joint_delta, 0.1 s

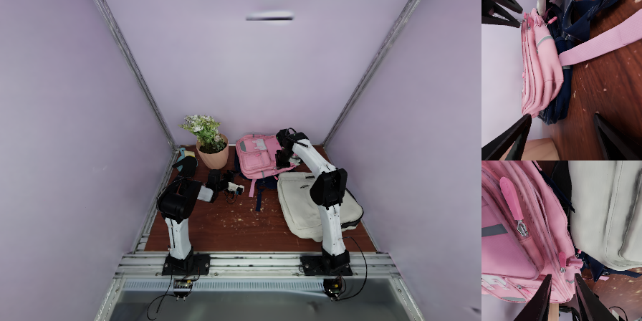R joints 18 133 131 -77 -1 109, 471 -156 122, 16 7 -98, -99 4 -16, 30. L joints -17 116 46 41 31 90, 424 90 47, 58 -71 -41, -45 14 -88, 84. Camera -51 61 790, 64 1 -77, 0 -100 -1

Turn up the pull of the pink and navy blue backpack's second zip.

R500500500499500500501 L496488516551497569501
